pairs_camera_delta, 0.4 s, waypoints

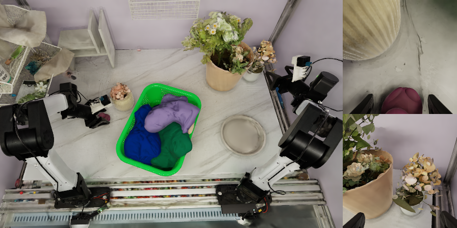R 431 -172 840, -36 -71 61, 93 -28 22, 91. L -300 11 942, 55 18 82, 37 82 -43, 62. Camera 859, 0 -47 -88

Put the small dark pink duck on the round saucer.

R: position x=+1 y=-9 z=-22 rotation rx=+2.8 ry=+1.5 rz=-1.9 grip=+1 | L: position x=+0 y=+0 z=+0 rotation rx=+0.0 ry=-0.1 rz=+0.1 grip=-14
